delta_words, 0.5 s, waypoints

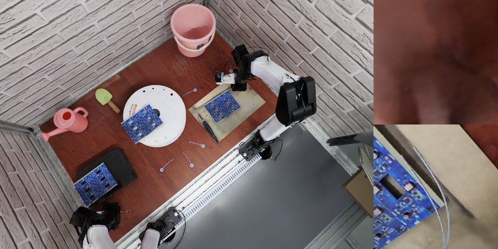R 247 852 387, -4 100 -1, 11 1 99, 16. L -321 905 -214, -2 100 0, -8 0 100, 16. Camera 918, 0 98 22, 100 0 0

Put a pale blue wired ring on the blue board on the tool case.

R right 38 down 1 near 22 tipnear 1 ccw 19 tipleft 2 close 5 L right 1 up 8 away 1 tipright 1 close 4
